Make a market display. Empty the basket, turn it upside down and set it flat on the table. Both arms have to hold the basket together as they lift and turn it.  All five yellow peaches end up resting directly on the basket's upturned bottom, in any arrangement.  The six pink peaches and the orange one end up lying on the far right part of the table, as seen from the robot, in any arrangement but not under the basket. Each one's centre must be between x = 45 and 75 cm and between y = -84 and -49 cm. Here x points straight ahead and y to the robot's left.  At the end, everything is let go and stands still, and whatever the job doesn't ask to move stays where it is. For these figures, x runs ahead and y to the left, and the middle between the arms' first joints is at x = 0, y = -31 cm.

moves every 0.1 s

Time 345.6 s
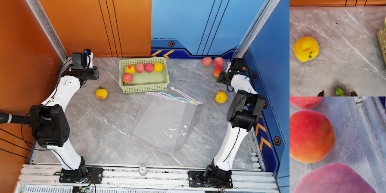C560 R618724410520582553595499467055 L426695405503572569600500496027

R498522500497499502500
R498521500497499502500
R498521500497499502500
R498521499497499502500
R498519500497499502500
R499511500
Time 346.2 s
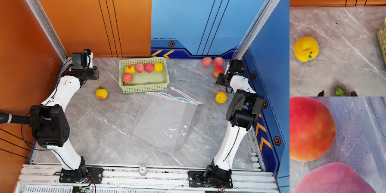C560 R617729409518584551595499468055 L426695405503572569600500496027

R500503501
R500497502
R501496502
R501496502
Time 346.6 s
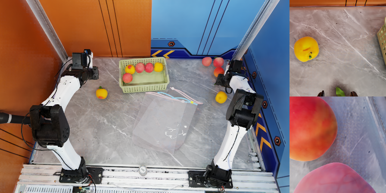C560 R617730410517585551595500468055 L426695405503572569600500496027

R501497501
hold
hold
hold
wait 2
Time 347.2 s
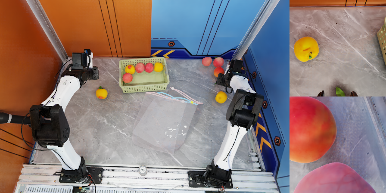C560 R617729410517584551595500468055 L426695405503572569600500496027

R499500500500500500533
R499500499500500500533
R500499500500500500519
hold
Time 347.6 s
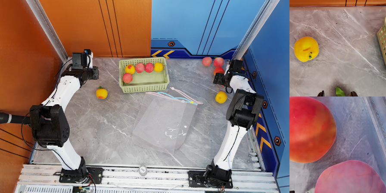C560 R617729410517584551595500468087 L426695405503572569600500496027

R499491497
R498482494
R497472492
R497461491
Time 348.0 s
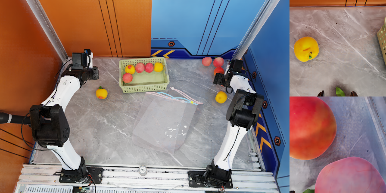C560 R617728409517585550595500468087 L426695405503572569600500496027

R497445493502496502500
R496434496503493505500
R479433497504490508500
R460439494503487510500
